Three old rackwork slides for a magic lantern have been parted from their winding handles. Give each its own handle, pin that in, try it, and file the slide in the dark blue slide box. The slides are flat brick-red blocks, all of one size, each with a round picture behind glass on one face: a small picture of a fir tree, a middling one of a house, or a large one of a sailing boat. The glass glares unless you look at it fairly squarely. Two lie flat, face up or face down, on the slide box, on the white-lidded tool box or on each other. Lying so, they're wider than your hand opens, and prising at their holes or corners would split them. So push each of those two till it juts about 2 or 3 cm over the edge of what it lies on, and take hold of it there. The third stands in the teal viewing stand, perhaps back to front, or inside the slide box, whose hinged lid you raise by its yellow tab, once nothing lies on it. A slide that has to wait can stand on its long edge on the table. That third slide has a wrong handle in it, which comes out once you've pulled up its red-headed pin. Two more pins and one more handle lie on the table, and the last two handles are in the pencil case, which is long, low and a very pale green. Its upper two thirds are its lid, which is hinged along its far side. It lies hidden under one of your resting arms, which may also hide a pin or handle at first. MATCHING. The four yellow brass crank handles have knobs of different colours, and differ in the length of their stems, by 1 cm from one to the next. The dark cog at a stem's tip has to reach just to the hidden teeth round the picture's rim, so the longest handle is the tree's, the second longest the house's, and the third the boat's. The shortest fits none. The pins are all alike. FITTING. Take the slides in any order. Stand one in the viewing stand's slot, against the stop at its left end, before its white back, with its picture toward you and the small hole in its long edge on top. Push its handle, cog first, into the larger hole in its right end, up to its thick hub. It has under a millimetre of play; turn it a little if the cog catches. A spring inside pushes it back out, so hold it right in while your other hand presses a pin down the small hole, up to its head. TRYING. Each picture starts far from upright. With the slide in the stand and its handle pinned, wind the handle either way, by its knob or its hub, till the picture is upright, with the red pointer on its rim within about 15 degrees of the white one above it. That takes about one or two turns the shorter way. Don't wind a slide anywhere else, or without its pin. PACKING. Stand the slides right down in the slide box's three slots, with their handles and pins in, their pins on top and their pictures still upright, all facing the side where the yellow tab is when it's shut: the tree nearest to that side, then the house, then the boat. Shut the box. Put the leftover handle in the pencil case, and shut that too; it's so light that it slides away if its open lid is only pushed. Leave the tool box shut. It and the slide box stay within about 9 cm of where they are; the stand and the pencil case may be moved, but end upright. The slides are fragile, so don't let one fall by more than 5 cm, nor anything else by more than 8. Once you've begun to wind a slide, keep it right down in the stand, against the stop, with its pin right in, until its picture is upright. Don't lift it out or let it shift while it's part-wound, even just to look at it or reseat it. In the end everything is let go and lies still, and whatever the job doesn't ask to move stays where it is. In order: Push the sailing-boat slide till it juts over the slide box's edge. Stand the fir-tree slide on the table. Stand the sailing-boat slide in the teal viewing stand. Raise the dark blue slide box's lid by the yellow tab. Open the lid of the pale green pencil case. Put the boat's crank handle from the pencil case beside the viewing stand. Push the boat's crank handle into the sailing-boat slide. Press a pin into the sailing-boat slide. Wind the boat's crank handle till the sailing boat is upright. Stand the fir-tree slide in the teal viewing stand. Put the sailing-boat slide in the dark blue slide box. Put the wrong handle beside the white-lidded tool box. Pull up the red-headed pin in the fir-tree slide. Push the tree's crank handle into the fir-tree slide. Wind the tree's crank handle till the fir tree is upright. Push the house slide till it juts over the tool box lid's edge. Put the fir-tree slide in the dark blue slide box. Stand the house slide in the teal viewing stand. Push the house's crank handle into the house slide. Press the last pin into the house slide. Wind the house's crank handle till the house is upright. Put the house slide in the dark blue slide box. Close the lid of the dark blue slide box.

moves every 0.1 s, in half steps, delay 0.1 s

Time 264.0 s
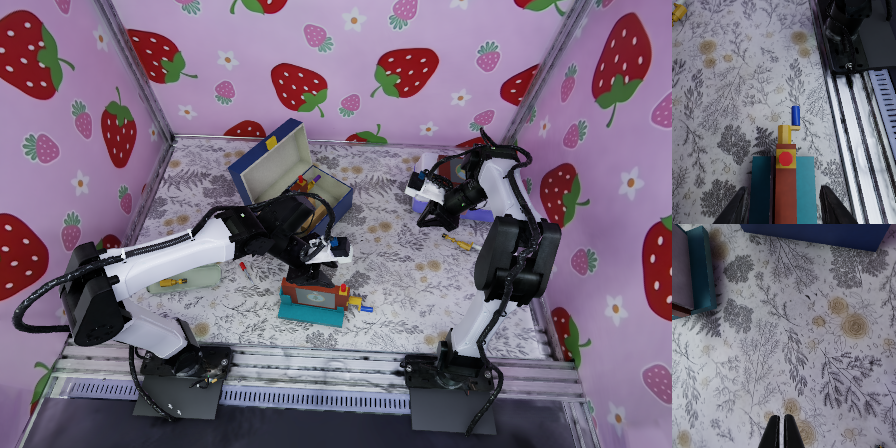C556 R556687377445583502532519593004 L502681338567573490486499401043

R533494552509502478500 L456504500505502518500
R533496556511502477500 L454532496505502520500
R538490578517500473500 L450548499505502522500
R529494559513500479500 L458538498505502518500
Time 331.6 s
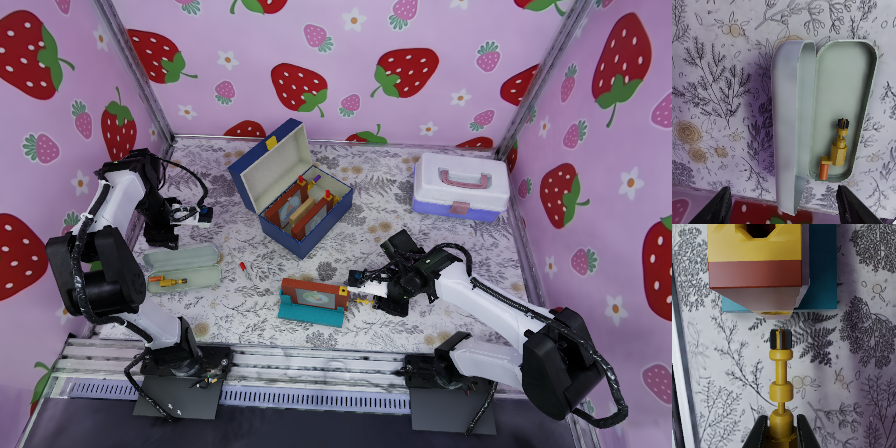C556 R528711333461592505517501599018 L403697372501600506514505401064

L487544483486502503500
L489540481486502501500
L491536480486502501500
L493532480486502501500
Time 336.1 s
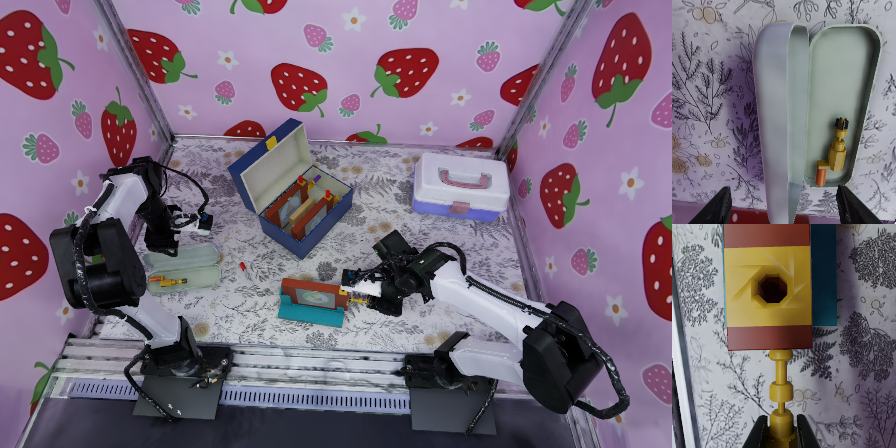C556 R524710334460592506517501599018 L401704370500600500513500401064

R496500500
R492500502500500502490
R486500503
R484500503
R484500503
R484500503
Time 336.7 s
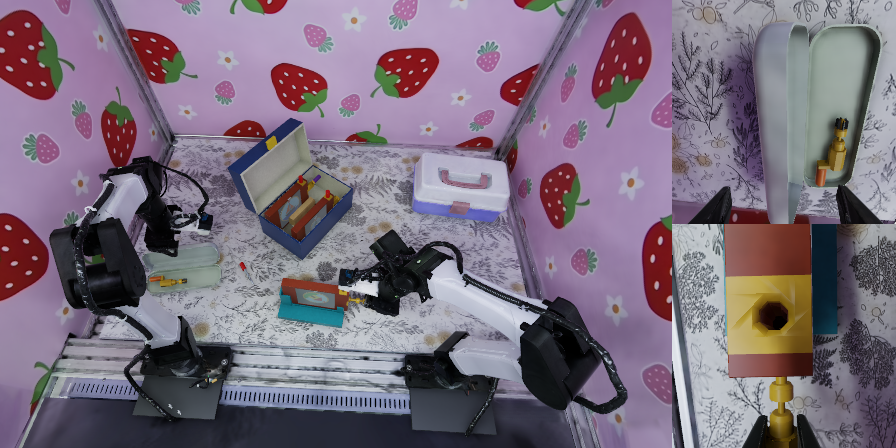C556 R522711334460591506517501599018 L401704370500600500513500401064

R484500505
R486500505
R486500505
R486500505
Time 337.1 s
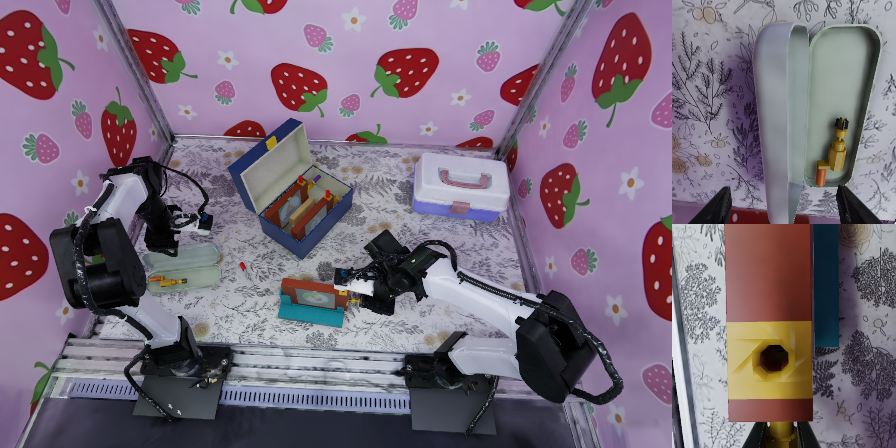C556 R519711334459591505516502599018 L401704370500600500513500401064

R488502505
R488502507
R486500507
R488500505
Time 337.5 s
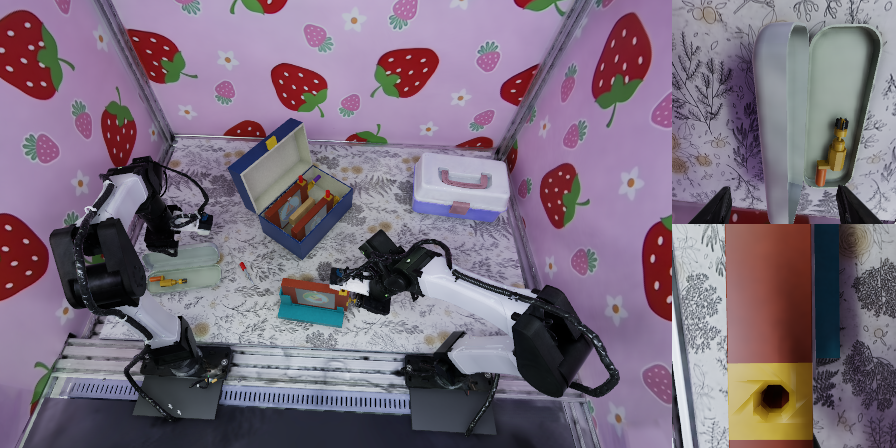C556 R517711334459591505516502599018 L401704370500600500513500401064

R486500505
R486500505
R488500505
R494500504
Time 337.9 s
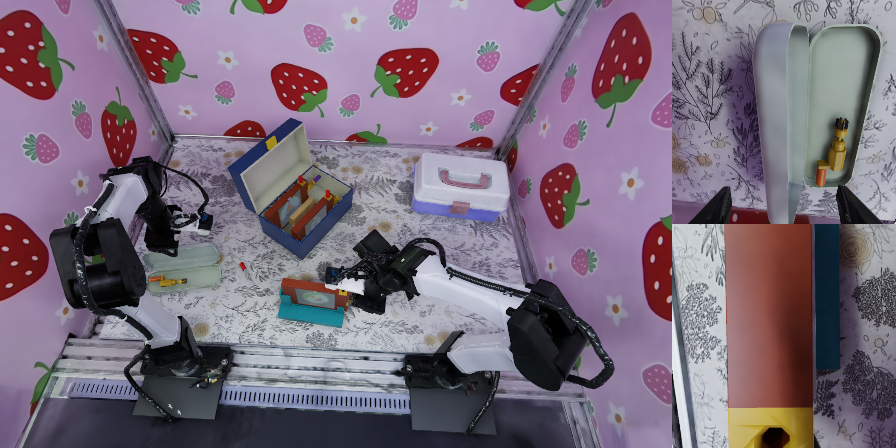C556 R514711335459591505516502599018 L401704370500600500513500401064

hold
hold
hold
R500500502502500498519 L500520504502500500500
R500500502502500498519 L498540508504498502500
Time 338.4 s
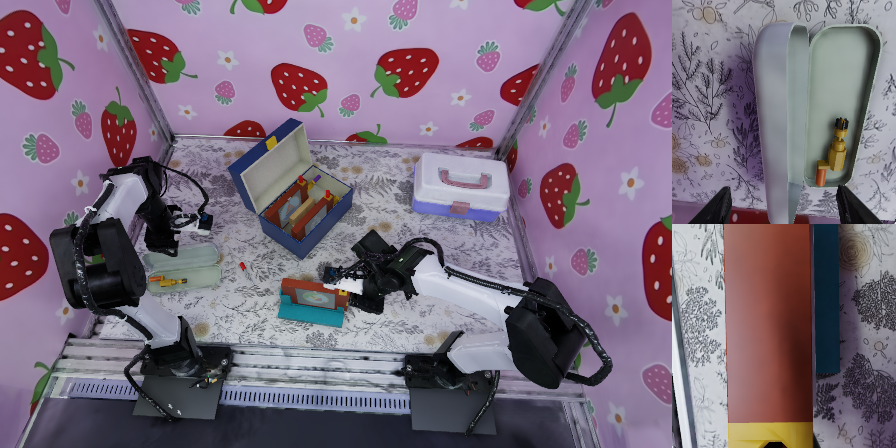C556 R514711335459591505517502599019 L401704370500600500513500401064

R500500502502500500517 L498560508
R506506500 L497566510
R508508496 L497568512
R508508496 L497566512504496502500
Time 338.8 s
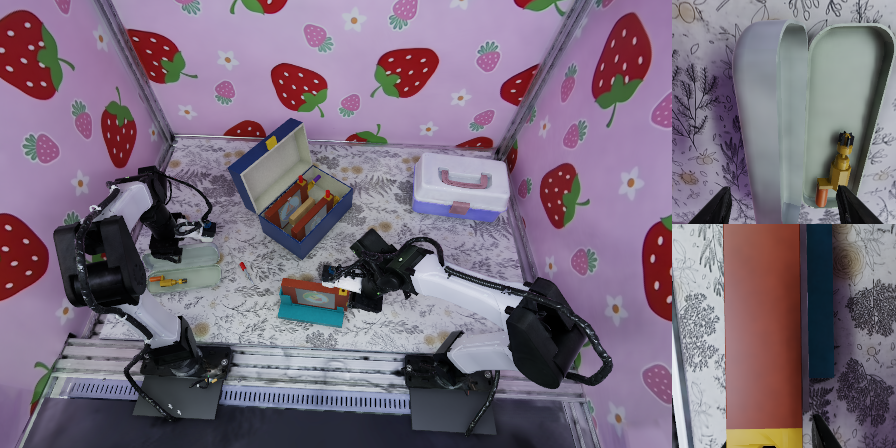C556 R513710336458591507517500599036 L402712369500600499513499401064

R521492487496498496500 L495556512504496502500
R535474480494494496500 L495546512504498502500
R545458484492498498508 L495538512504498504500
R548442492492502504508 L497536510
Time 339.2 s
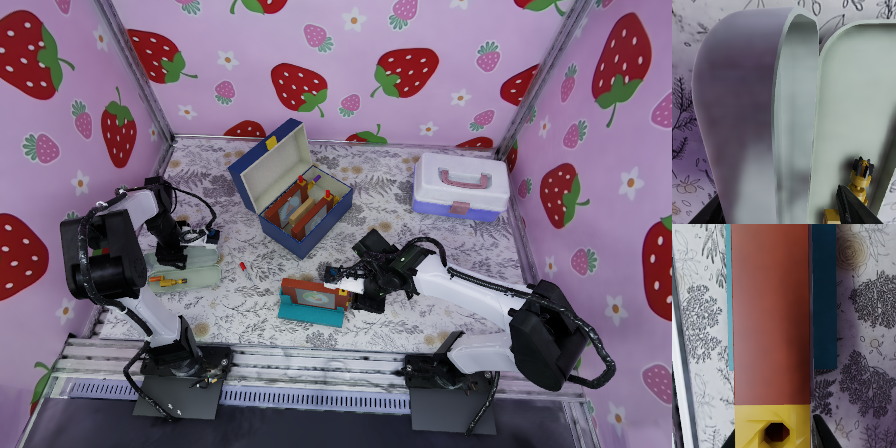C556 R516709335460591506517501599038 L402720369500600499513499401064

R548446496481504515505 L498536506
R550456489469502522500 L498536502
R546468490457500526500 L498526502
R535472486454496532500 L498518504
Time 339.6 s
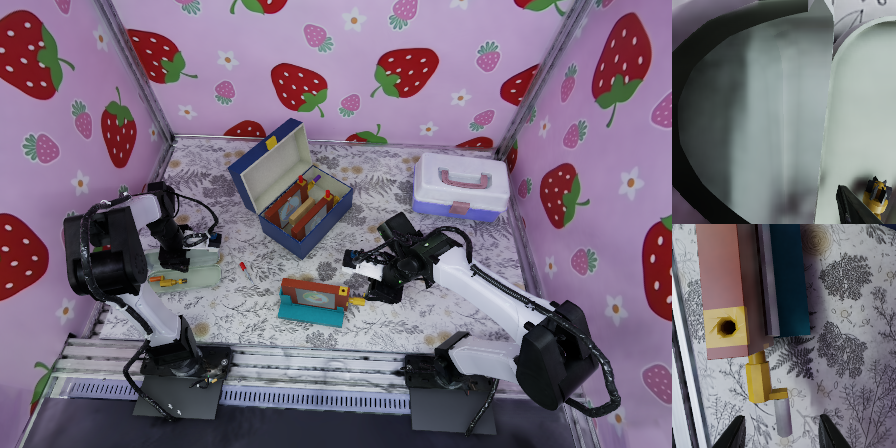C556 R524701339455589504525508596044 L402724369500600500513500401064

R523480485452492538500 L498510502500498502491
R517486483454492544500 L498510498500498502491
R511488481456494550500 L500510494498498502483
R507490486461496554500 L500510492498498502488
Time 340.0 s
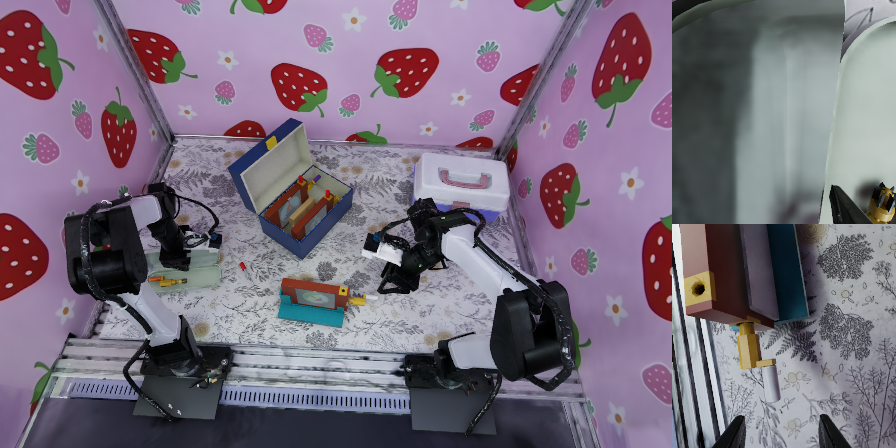C556 R531701342443582488527532591044 L402725369500600501513501401053

R503494486465500556500 L500506494500500502483
R499496486467504558500 L498506494500500502489
R493500480469508556500 L498506498508500504493
R489506475467512554500 L496504504518500505500
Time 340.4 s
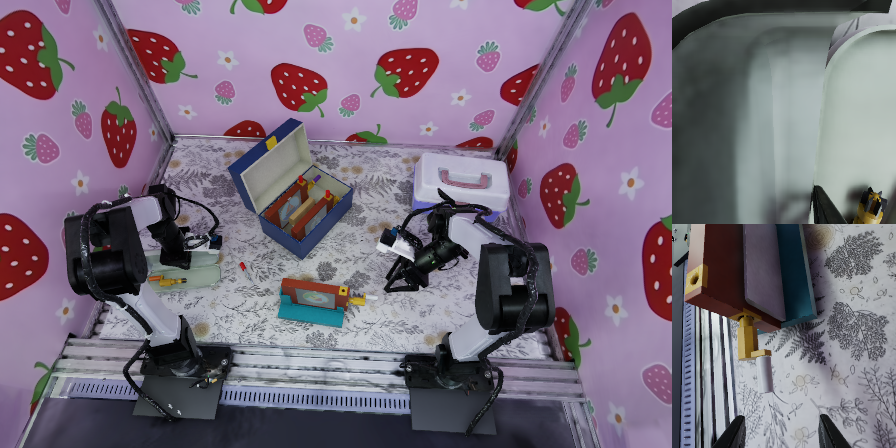C556 R535705343428565478521552583044 L402725368501600500514500401034

R478506467468512548500 L494500504526500507500
R472502467470512542500 L492496508530500508500
R471494473478510533500 L491494512528500509500
R479488483483510525500 L493492514532502508500
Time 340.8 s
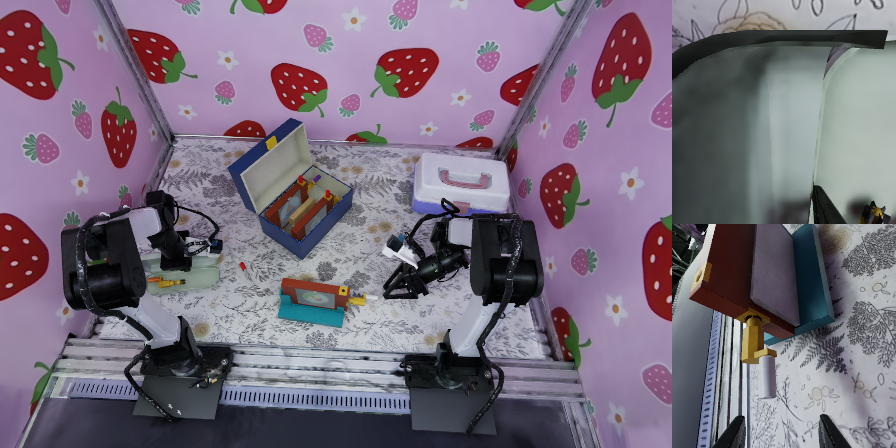C556 R533710340417548473514566574044 L402726367500599510515510402034

R485484489489508519500 L493492516538502508500
R490482491489506515500 L493490516542502508500
R489482487489506513500 L493488518542502508500
R491482486489506513500 L495488520544502508500
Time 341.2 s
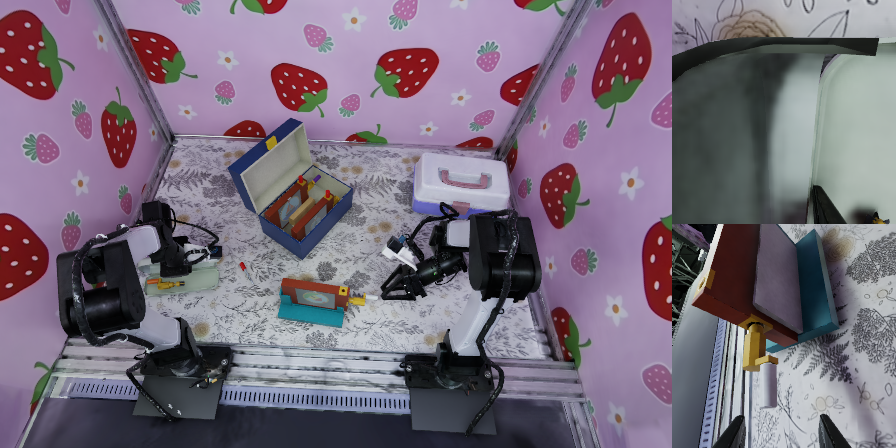C556 R532710340414544474512567573044 L402725366497597525514525404034

R491482486489506513500 L495486522544502508500
R493484488489504511500 L495486520547502510500
R495488490490502506500 L493484522545502510500
R498492492492502502500 L495484520542502508500
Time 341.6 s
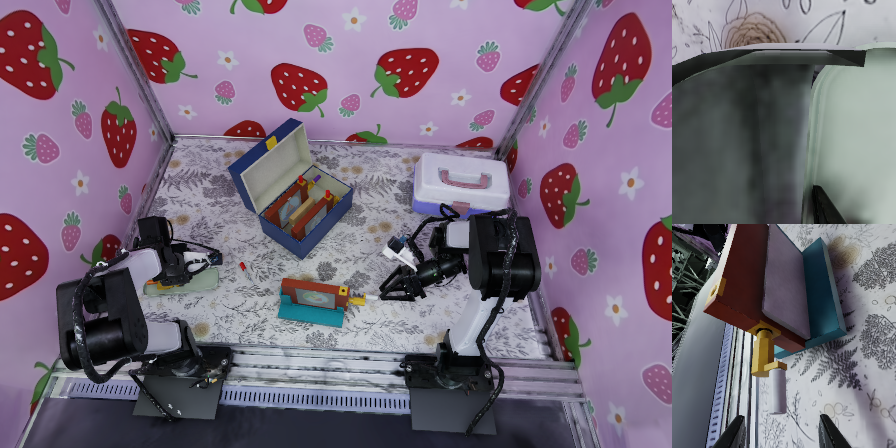C556 R531709339412540474510569571044 L403725365495590543513543411034

R500496494 L495486518536502508500
R500498496 L495488516530502506500
L495492514522500507500
L495492512516500505500
